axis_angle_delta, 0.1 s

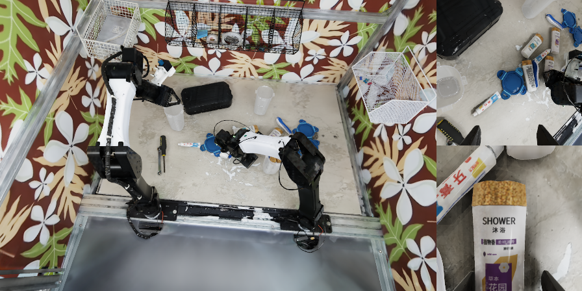R 263 -68 19, 31 -30 -90, -66 -75 3, 58. L 339 234 290, 32 -57 -76, -48 -79 39, 48. Camera -178 43 944, 47 2 -88, 7 -100 2

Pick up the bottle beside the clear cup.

right position: 0.5 0.4 -0.3; rotation: 0.88 -0.40 -0.25 2.0; gripper: 5.3
left position: 0.0 0.0 0.1; rotation: -0.37 -0.93 -0.02 0.2; gripper: 4.8
